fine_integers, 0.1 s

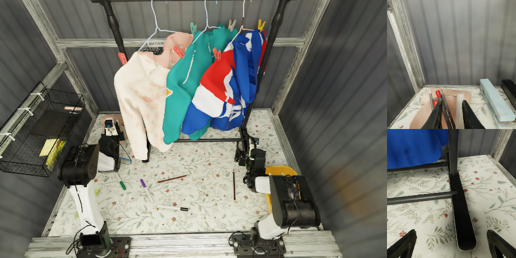R 390 -323 84, 90 -8 -43, -12 -99 -5, 92. L 537 360 140, 98 19 6, 20 -97 -12, 23. Camera -125 -58 889, 64 0 -77, -2 -100 -1
39006,-32340,8390,26344,-1978,16627,9160,53725,35960,14043,-20092,-752,-21133,2296

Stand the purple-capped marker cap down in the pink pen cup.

39017,-32340,8406,26339,-1978,16634,9160,50674,35325,16292,-20070,-488,-21063,3404
